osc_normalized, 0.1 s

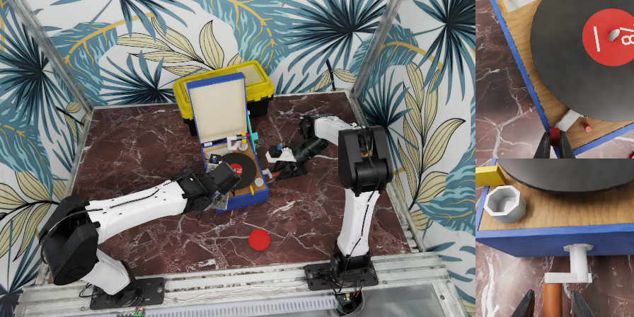R 323 -165 62, -20 69 -70, 98 17 -11, 36. L 243 46 110, 48 -9 -87, -22 -98 -2, 11. Camera -139 -7 882, 55 -3 -84, -8 -100 -1

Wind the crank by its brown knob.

[0.000, 0.000, 0.000, 0.000, 0.000, 0.000, 0.24, -0.017, -0.022, 0.000, -0.003, 0.001, 0.128, 1.00]
